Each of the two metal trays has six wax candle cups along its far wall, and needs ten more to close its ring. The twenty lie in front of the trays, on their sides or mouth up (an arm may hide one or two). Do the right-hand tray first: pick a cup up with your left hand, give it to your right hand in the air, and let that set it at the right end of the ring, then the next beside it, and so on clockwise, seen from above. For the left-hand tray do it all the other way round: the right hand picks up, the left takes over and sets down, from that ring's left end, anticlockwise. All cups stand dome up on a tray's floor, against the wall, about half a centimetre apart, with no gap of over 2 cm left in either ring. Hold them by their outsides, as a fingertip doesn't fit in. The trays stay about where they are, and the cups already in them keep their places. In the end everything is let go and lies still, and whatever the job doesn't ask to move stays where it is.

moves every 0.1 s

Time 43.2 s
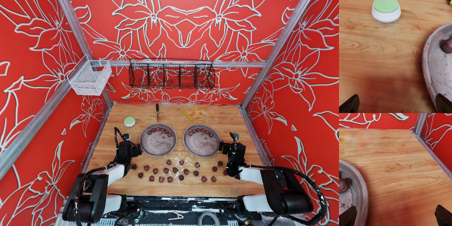C548 R599697365528539588596489475097 L437703360489559580599496516097

L500494499499500500460
L501488498498500499460
L504477488494500498468
L508466481492501497489
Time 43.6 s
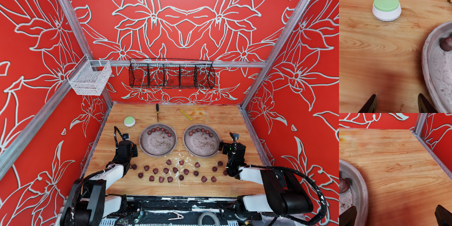C548 R599697365528539588596489475097 L438700359490561578599496516051

L512468469490501496494
L514482458486500496500
L513497453483500497500
L511505450481499497500
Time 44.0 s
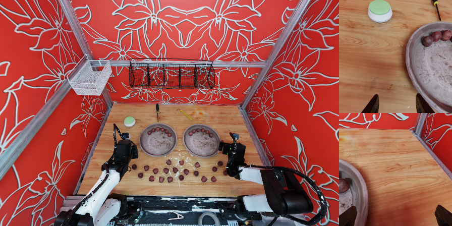C548 R599697365528539588596489475097 L443691349495567574599493513048

L508503450482498497500
L507501453483497498500
L505507459483497498500
L503514466483497498500
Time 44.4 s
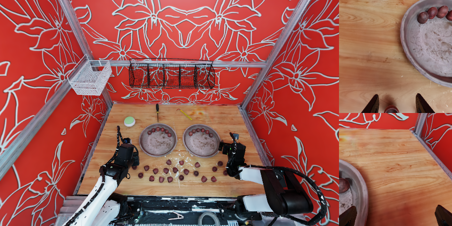C548 R599697365528539588596489475097 L447691337498577564599492513048

L500517472484496498500
L501514478487497498500
L502512485491498498500
L502510491493499498500
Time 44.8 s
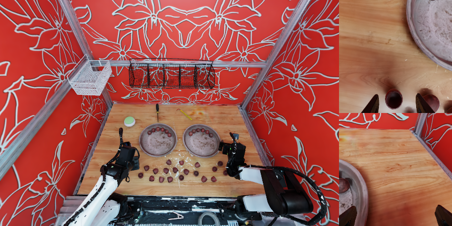C548 R599697365528539588596489475097 L447696332497584554598493516048

L501510494495499498500
L501512494495500498500
L501512494496500498500
L501512495496500498500
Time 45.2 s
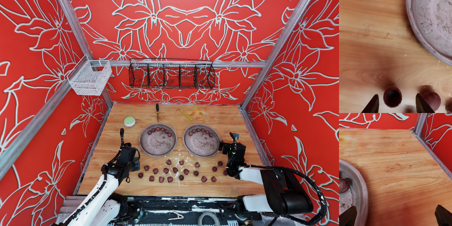C548 R599697365528539588596489475097 L448699331499586551599492515048

L500511497497499498500
L500507499
L500504499
hold
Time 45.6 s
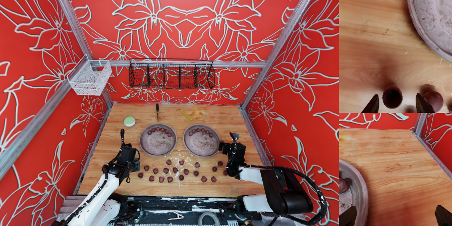C548 R599697365528539588596489475097 L448700330500587549598492515048

L499502499
L499502499
L499502499
L499502499
hold
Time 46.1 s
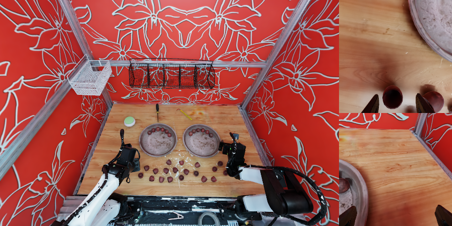C548 R599697365528539588596489475097 L448701330500587549598491516048

hold
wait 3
L499506498496500501500
L498511497493499502500
L497514496491499502500
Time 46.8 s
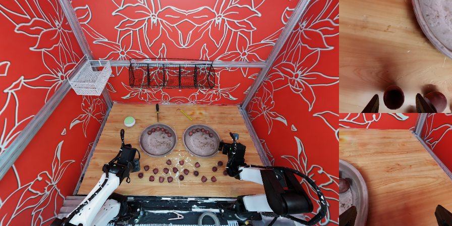C548 R599697365528539588596489475097 L447703330499589546598492517048

L498512497492500502500
L499509499493500502500
L500506501495500502500
L500504502495501502500
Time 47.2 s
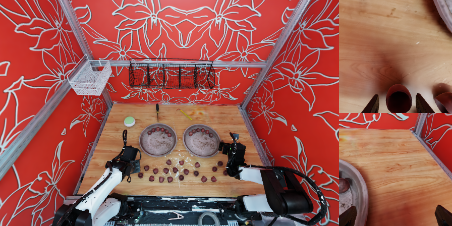C548 R599697365528539588596489475097 L447708328497593536598496518048

L501503503496501501500
L501502505496501501500
L501499506
L502496507
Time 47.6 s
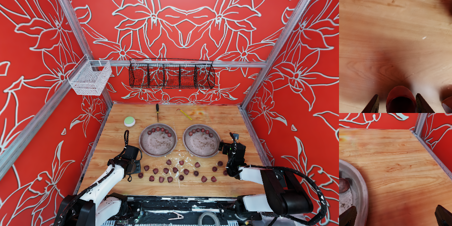C548 R599697365528539588596489475097 L446711327495595531598499519048

L502493507
L502493506
L502493506
L502493506
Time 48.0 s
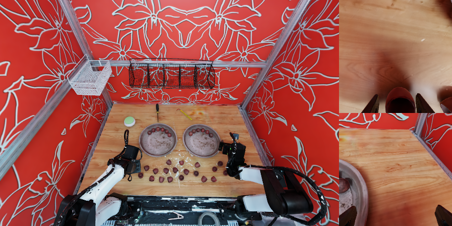C548 R599697365528539588596489475097 L447710328496595532598498519048

L501495504
L500498501
hold
hold
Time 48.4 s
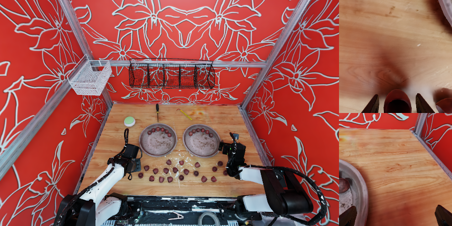C548 R599697365528539588596489475097 L447709329496594533598498518048

hold
hold
hold
hold
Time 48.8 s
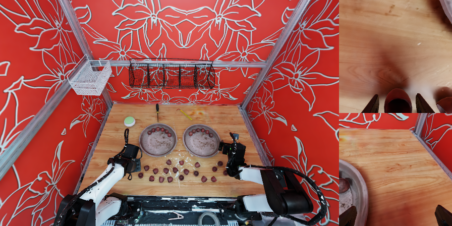C548 R599697365528539588596489475097 L447709329496594532598498518048

L500500500500500501476
L500500500500499501476
L500500500500499500487
L499500500500499500495
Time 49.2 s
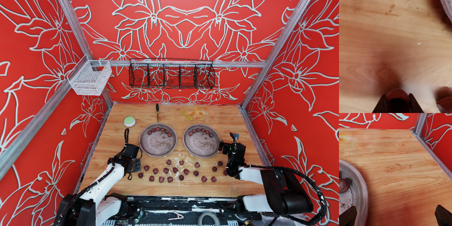C548 R599697365528539588596489475097 L447709329496595532598499518030

L499500500500499500495
L500500500500500500495
R499500500500499501460 L500499500501500500505
R499500500500498502460 L500498500
R494498499500494504474 L500488501508499499500
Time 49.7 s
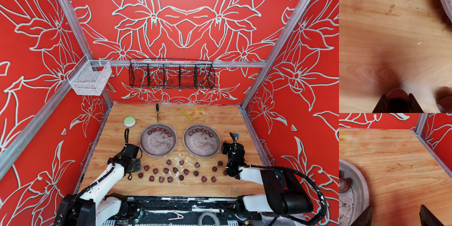C548 R598697365527539588596489475057 L447709329496595532598499518030

R491497497501491505494 L500477501515499497500
R484493495501488507500 L500469501519499495500
R478491493501486508500 L499472498518499494500
R468488491501484509500 L501484495508500493500
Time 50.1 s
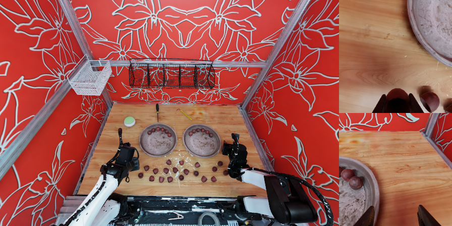C548 R594694364515539591599496485052 L447697331501585553598488517030

R461488488500483510500 L505492495500501491500
R456489485499483511500 L513493498493503487500
R452490484498483511500 L522487502491504483500
R462495485497486509500 L523485505494504484500
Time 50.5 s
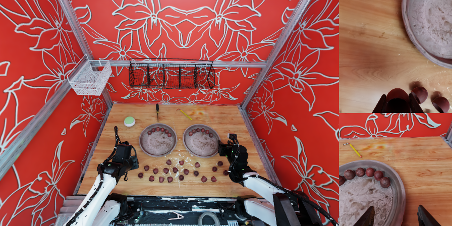C548 R582688361496536593600505502052 L449694331510587549596479517030

R463496485497488509500 L529483505494504483500
R462493485497488509500 L534483504492504482500
R463492486498489508500 L534482505493503483500
R464488487499489508500 L538480507493503482500
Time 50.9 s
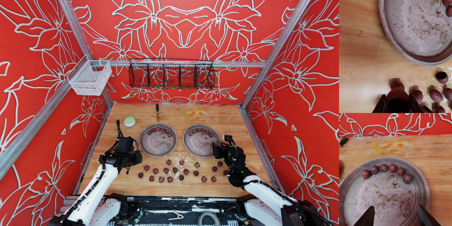C548 R571686357482537591598512514052 L457689334524588542593467516030

R463485488499489508500 L541480506491503481500
R463483489500489508500 L540480506491503482500
R461478489501488509500 L542479507491503481500
R461476490502488510500 L543479506491502481500
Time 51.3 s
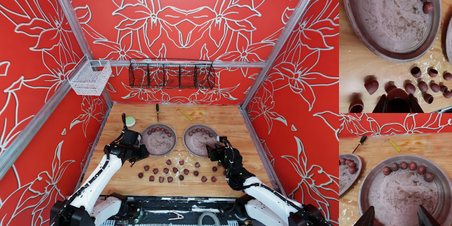C548 R560684352469537588595518526052 L469683337538586534588455517030

R462475490502488510500 L543480506491502481500
R460474490502488511500 L544479507490502481500
R459473489502487512500 L545478507490503480500
R462473491503487511500 L541479507491503481500
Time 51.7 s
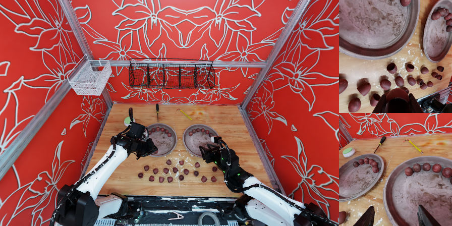C548 R549680349456534583590525537052 L479678340550582526581445520030

R462473491503486512500 L542479506490503480500
R461472492503485513500 L544478507490503478500
R466472493504487512500 L539480507492503481500
R466471494505485513500 L540479508492504479500
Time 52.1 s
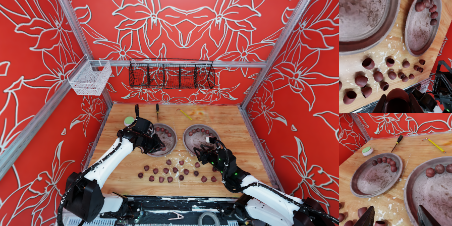C548 R539677345442530576581533549052 L491673343564575516571434525030

R466469493505483514500 L541478508491504477500
R465470493505481516500 L543477509490505474500
R466469493506480516500 L541479508489505473500
R474471494506484514500 L530481505492504478500
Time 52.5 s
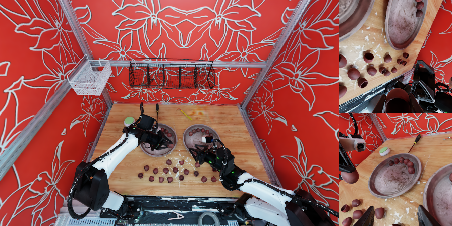C548 R531675343428524565568541560052 L501671345578563507557425533030

R478471496506485513500 L527482504493505477500
R480471497506485514500 L526482503493505476500
R485474499506488512500 L522486502494505480500
R486476499506487511500 L519493499492505479500
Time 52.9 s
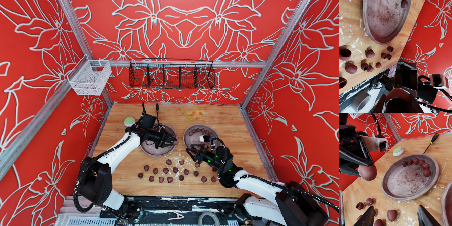C548 R526673342419517556557547568052 L507667347588548502544418537030

R487475499507487511500 L517496497491506479500
R489477500506489510500 L514498496491506481500
R490479500506489510500 L513498498492506481500
R490477499506489510500 L512496497493506480500
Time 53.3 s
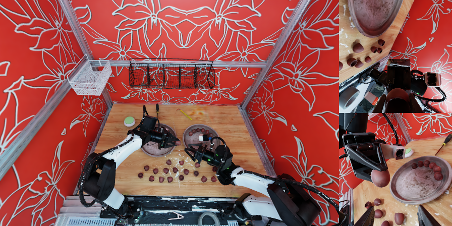C548 R523672342413510548546550573052 L511668347594534496532416544030

R492479500506490509500 L510497496494505482500
R492480500505491508500 L508498496495505483500
R493480500505492508500 L507497497496505484500
R495482501505495506500 L505495497498505487500
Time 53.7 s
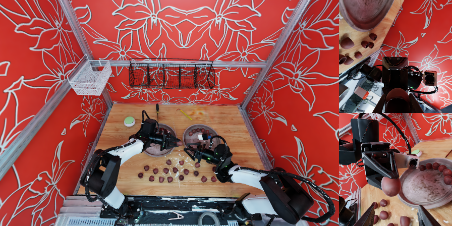C548 R522671342409505542538552577052 L513670347598521494521417551030

R497484501505497505500 L503495496500505491500
R498485502504498504500 L501493496502504493500
R498487502504499503500 L501495494502504495500
R499490503503499502500 L500499494501504497500
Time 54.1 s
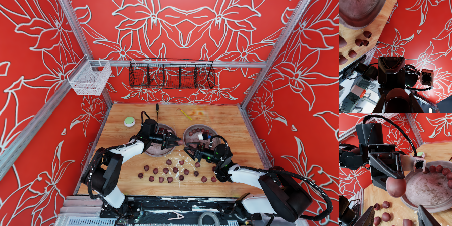C548 R521668341408502540535551579052 L514668348598516493518415550030

R499492503 L500501493500504498500
R500495502 L499502495500503498500
L499503496
L500502498
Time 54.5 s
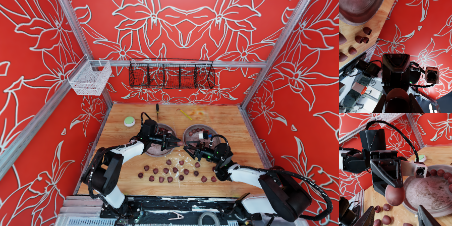C548 R521667342408500539534550580052 L514669346598514490517415550030

hold
hold
hold
hold
R493501502499499500500
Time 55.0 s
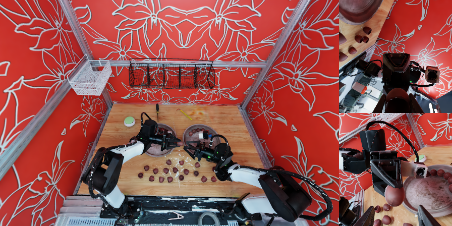C548 R521667342408500539534550580052 L514669346598514489517415549030

R488502504499498500500
R486503504498497499500
R486502502499497499500
R487500499499497500500
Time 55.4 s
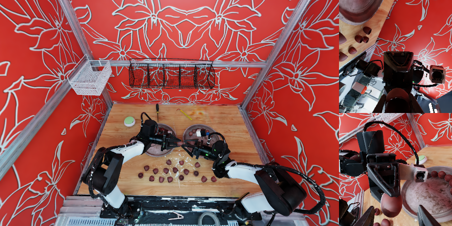C548 R518666345408500538533550580052 L514669346598514489517415549029

R487503499499497499500
R489505499498497499500
R489504499499497499489
R489503498499497499489
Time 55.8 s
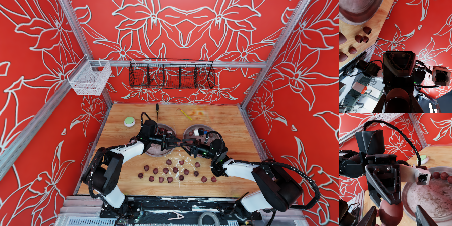C548 R516666346407500537532550580045 L514669346598514489517415549029

R490503497499497499494
R492503496
R494504496
R495505496
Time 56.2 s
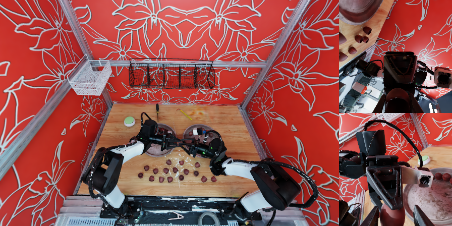C548 R514666346407500536531550581042 L514669346598514489517415549029

R496505496
R496505496
R497504496
R498504498
R499503499
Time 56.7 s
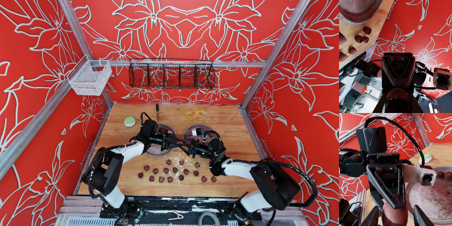C548 R513667345406501535530551581042 L514669346598514490517415549029

R500502500
hold
hold
R500499499501500500481
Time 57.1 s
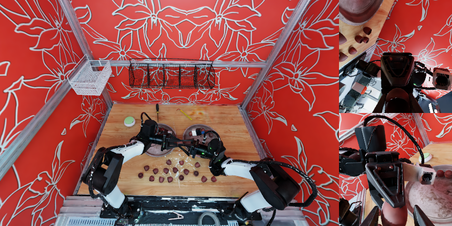C548 R513667345406501535530551580037 L514669346598514490517415550029

R500499500501500500481
R500500500501500500490
R500500500500501500495
R500500501500501500495
R500500500500501500495
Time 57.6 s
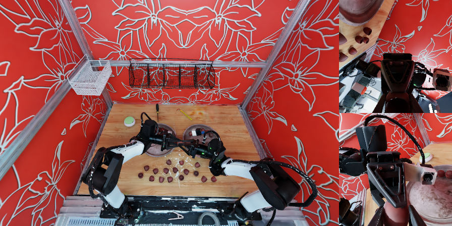C548 R513667345406501534530551581029 L514669346598514490517415550029

R500500500500500500505 L500499500500500500523
L500499500500500500523
L500499500500500500515
hold
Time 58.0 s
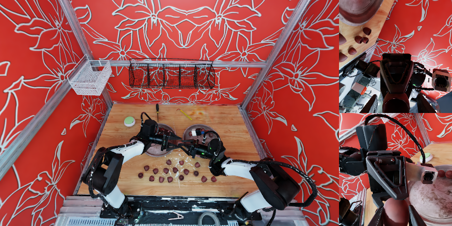C548 R513667345406501534530551581029 L514669347598514490517415550051

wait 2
R501500500 L499500500
R501500500501501500500
R505500498 L494500501500498500500
R510500497501502500500 L489499503501497500500
R514500496499504499500 L485498504501495501500
R517497496499505498500 L482497504501494501500
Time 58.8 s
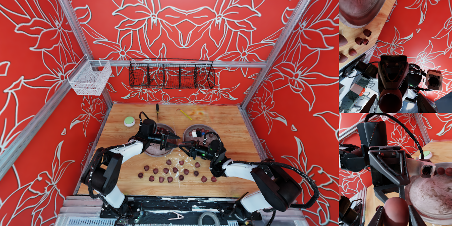C548 R514668343406502534531551580029 L512668348599515493516416551051

R518496501497506495500 L484494500503496504500
R519500506494507491500 L488494497504497506500
R524510513490508486500 L486495493506498512500
R528515519488508483500 L483495490509498516500
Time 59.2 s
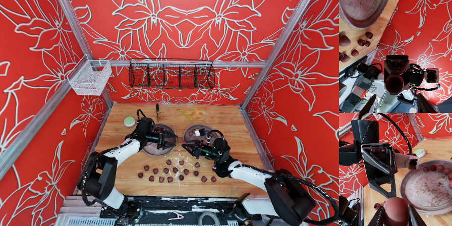C548 R520666345409511539539552576029 L508665348598521496520415549051

R534519524487508481500 L476501485510498519496
R538524523485507481500 L470510479509498521500
R534524517486505483500 L471517479506499520500
R533524513487503485500 L470521478506499520500
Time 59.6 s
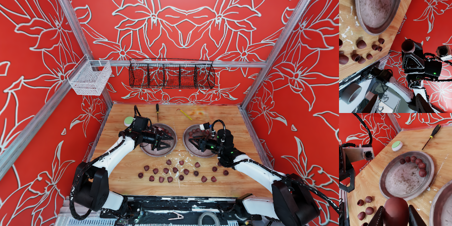C548 R531671354417531546555552565029 L501665344593537501533415541048

R532524513488502486500 L468520477507499519500
R534524515488502486500 L466519476508500519500
R535525516487502486500 L464521475508500519500
R535525515487502486500 L464527473506500520500
